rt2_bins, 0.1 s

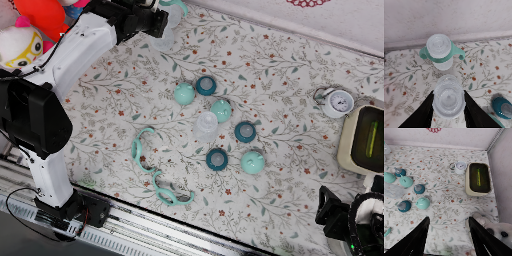R 236 -302 231, 69 6 -72, 10 -100 0, 71. L 571 244 144, 63 -8 -77, -12 -99 0, 48. Camera 156 7 762, 22 6 -97, 31 -95 1

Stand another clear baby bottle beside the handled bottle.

0 128 128 128 128 128 128 59 128 128 128 128 128 128 246
